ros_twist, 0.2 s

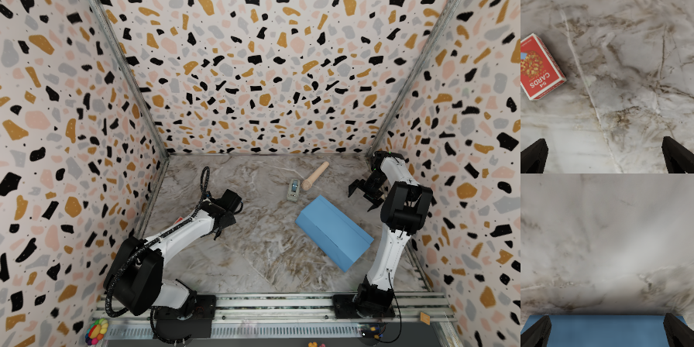R 387 -391 74, -12 16 -98, -76 -65 -1, 93. L 277 232 102, 41 28 -87, 47 -88 -6, 94. Camera -123 59 882, 64 -1 -77, -1 -100 1

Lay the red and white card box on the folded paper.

right_twist: {linear: {x: 0.000, y: 0.000, z: 0.000}, angular: {x: 0.00, y: 0.00, z: 0.00}}
right_gripper: {position: 0.094}
left_twist: {linear: {x: 0.053, y: 0.228, z: -0.042}, angular: {x: -0.02, y: -0.41, z: 1.42}}
left_gripper: {position: 0.094}
